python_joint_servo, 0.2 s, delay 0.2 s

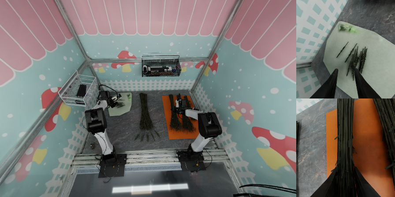R joints 5 100 52 -5 -8 18, 419 -250 49, 60 18 -78, -10 -95 -29, 37. L joints 12 115 82 -21 22 64, 510 349 92, 62 -25 -74, -71 -57 -41, 39. Camera -126 55 884, 65 -4 -76, -5 -100 2
right.servo_j([0.085, 1.737, 0.916, -0.083, -0.143, 0.320])
right.gripper.move(0.037)
left.servo_j([0.202, 2.002, 1.437, -0.361, 0.387, 1.124])
left.gripper.move(0.039)

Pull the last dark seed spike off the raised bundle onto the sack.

right.servo_j([0.099, 1.786, 0.888, 0.019, -0.188, 0.302])
right.gripper.move(0.000)
